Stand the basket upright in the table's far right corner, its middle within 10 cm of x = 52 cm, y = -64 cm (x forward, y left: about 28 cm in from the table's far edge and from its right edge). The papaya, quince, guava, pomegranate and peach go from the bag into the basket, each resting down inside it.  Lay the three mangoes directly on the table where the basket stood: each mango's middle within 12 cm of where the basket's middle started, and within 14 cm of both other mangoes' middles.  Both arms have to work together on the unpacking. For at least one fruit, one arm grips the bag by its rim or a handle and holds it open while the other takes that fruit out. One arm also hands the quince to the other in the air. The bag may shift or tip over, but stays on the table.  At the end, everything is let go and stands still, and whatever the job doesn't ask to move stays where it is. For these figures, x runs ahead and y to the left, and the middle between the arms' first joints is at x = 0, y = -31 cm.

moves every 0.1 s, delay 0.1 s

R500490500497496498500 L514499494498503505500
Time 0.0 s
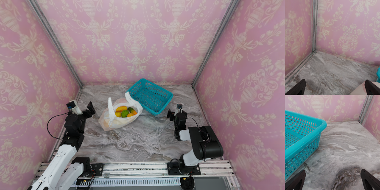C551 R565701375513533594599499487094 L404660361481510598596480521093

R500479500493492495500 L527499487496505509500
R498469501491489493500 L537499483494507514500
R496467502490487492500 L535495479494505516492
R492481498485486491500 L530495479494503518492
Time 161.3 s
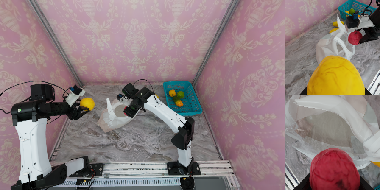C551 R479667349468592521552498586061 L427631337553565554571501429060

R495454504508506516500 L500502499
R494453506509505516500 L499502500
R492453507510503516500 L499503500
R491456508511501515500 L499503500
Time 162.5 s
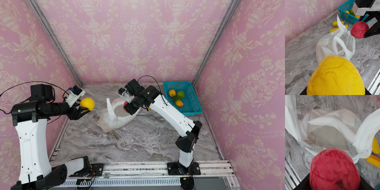C551 R479654350457585530557500582061 L427631337553565554571501429060

R497507503
R499508501
R500509501
R501509500
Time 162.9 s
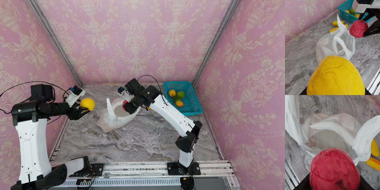C551 R478653350455584531557500582061 L427631337553566554571501429060

R501508500
R500506500
R500504500
R500503500
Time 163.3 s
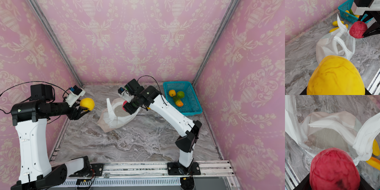C551 R478655350457585530557500582061 L427631337553566554571501430060

hold
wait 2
R515502502499500497500 L510499501496501496500
R530504504498499494500 L519498502492501492500
R542505505498498492500 L526497502488501488500
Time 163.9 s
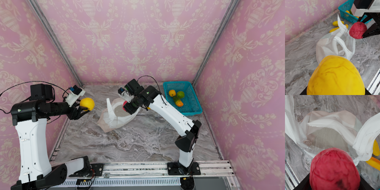C551 R480657352459586529556499583061 L428631338554566553571498429059

R548502504498497492500 L529496501487500486500
R549497500499495493500 L529495500486500485500
R547492498499494494500 L531494500487500484500
R546492499500494494500 L531492500486500484500
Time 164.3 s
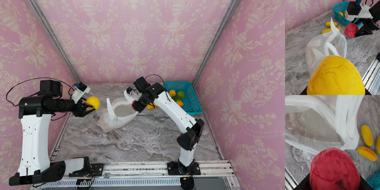C551 R495661357467591526556497583061 L436631338562566543569481430059

R545495501499494493500 L531492501485500485500
R544498502499493492500 L529491502485501485500
R544500503498493492500 L530492501484501485500
R543501505498493492500 L530493499484501485500
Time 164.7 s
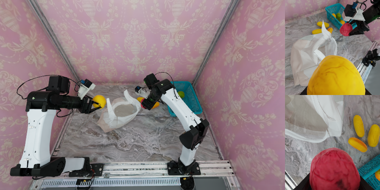C551 R510662361474594523553494584061 L444629340569563534566463435059

R541501506498493492500 L531493497484501486500
R540503508498493492500 L531491498484501485500
R539505510497493492500 L532490500485501485500
R539506510497494491500 L531489502486501484500
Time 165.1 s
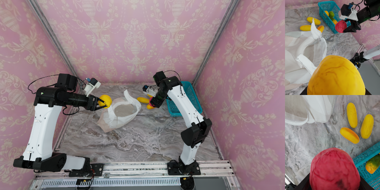C551 R523664365480596521550492586061 L453629339576560524561445442059

R540506511497494491500 L532489502486501484500
R541505510498494491500 L532489502486501484500
R542504510499494490500 L533490502486502484500
R543505511499494490500 L533492503485502484500
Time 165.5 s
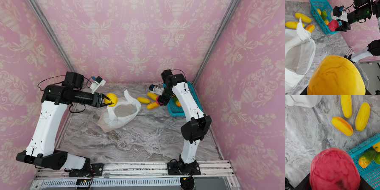C551 R536667371487597519547490588061 L461626340584552517553431450059

R543505512499494490500 L532494503484502484500
R542505512499494490500 L532494504485502484500
R542506512499494489500 L532493503485502484500
R542505511499494489500 L533492503485502484500
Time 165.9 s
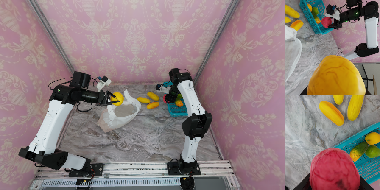C551 R549670377494598518543486589061 L470626341590543509543418463059

R542505512499495489500 L532490503486502484500
R543505513499495489500 L531488502487502484500
R543505513499495488500 L531486501487502484500
R542505513499495488500 L530484500488502484500
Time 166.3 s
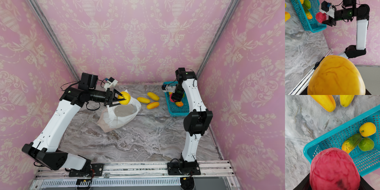C551 R563673382503598517539483591060 L479626343594533504533408478059

R542505514499495488500 L530482498489502483500
R543505515499496488500 L529480497490502483500
R543505514498496489500 L528478496490502483500
R542510514497496490500 L523477496493502484500
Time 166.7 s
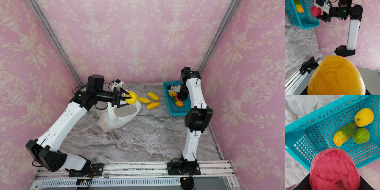C551 R577676389513598517534480592060 L489626344598520499520402495059

R539515514496496491500 L519478496495502486500
R537519513495496491500 L515480495497502488500
R531525512495497493500 L510482494500502491500
R526529511496498495500 L506487494501502494500
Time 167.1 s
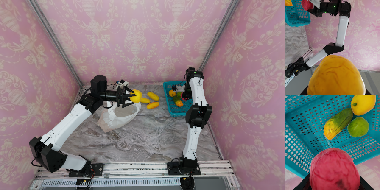C551 R588684394518597514530481593060 L493623344599511498511401501059

R522531511497498497500 L503491495502502496500
R519536510497499498500 L502494494502502497500
R517541510496499498500 L502496494503502497500
R514541508496499499500 L502497494503502498500
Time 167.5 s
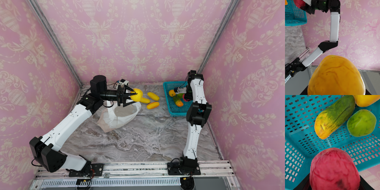C551 R593694397519597512529483594060 L493621344600510498510400501059

R510530506497499499500 L501497494503502498500
R507524503 L500496495
R505520502 L499496496
R504520500 L499497497
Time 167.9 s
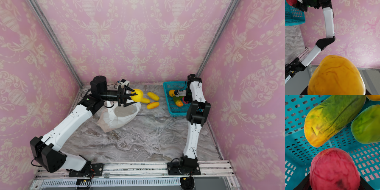C551 R596705399519598510529484595060 L494621343600508497508400498059

R504518500 L500498498
R504514500
R504512500
R503512498 L500502501
